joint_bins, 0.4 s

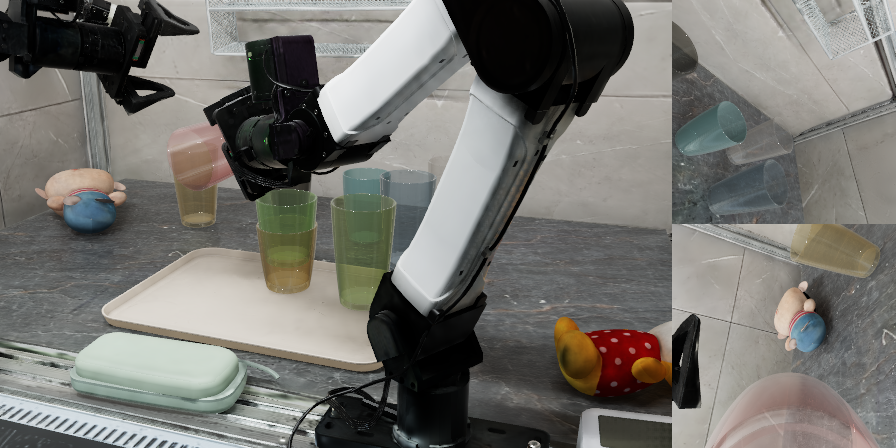R joints 58 65 28 25 12 72, 233 -5 221, 69 70 -21, 11 -38 -92, 69. L joints -33 56 42 3 -5 -60, 314 119 311, 86 -47 -19, -9 -51 85, 91. Camera -551 -403 403, 90 31 -31, 32 -95 0

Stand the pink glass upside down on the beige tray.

145 124 136 90 158 113 80 138 166 158 121 127 164 255
